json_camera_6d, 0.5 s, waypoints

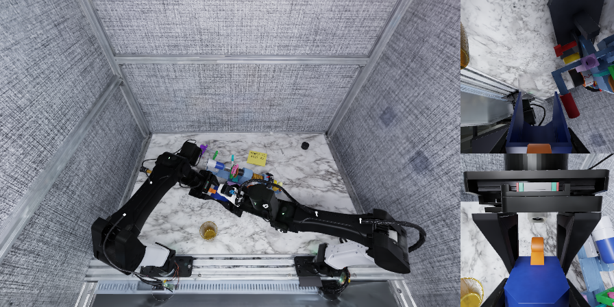R -29 154 714, -82 -15 55, 39 -85 35, 48. L -57 150 735, 62 52 59, 39 -86 34, 48. Camera 878, 0 -63 -78
{"right": {"position": [-0.029, 0.154, 0.714], "rotation": [-0.411, -0.501, -0.761, 0.392, -0.851, 0.349], "gripper": 0.048}, "left": {"position": [-0.057, 0.150, 0.735], "rotation": [-0.683, -0.014, 0.730, 0.385, -0.856, 0.344], "gripper": 0.048}}

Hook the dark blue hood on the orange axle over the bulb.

{"right": {"position": [-0.028, 0.154, 0.715], "rotation": [-0.412, -0.504, -0.759, 0.400, -0.849, 0.347], "gripper": 0.034}, "left": {"position": [-0.057, 0.150, 0.735], "rotation": [-0.683, -0.014, 0.730, 0.387, -0.856, 0.344], "gripper": 0.061}}
